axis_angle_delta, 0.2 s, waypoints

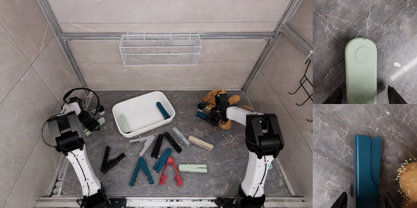R 475 -261 32, 44 11 -89, 75 -59 30, 50. L 427 447 20, 18 -19 -97, -66 -75 2, 58. Camera -111 65 879, 64 0 -77, 0 -100 -1

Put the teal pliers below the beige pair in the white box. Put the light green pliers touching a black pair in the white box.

right position: 0.0 0.0 -0.1; rotation: 0.42 0.68 -0.60 0.6; gripper: 5.0
left position: 0.0 0.0 0.3; rotation: 0.59 -0.65 0.48 0.4; gripper: 5.9
